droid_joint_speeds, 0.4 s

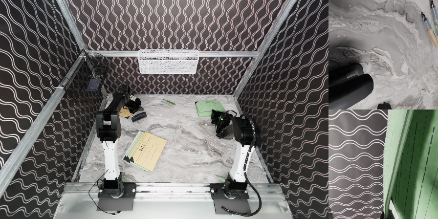R joints -4 124 50 61 -7 88, 526 -323 61, 97 4 -24, -24 -2 -97, 3. L joints -1 131 111 -51 34 -30, 514 215 93, 27 -54 -79, 32 -73 61, 0. Camera -118 53 879, 63 0 -78, 0 -100 0

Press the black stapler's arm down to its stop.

[0.01, -0.01, 0.00, -0.02, 0.02, 0.00, 1.00, 0.00, -0.02, -0.01, 0.01, 0.00, 0.00, 1.00]
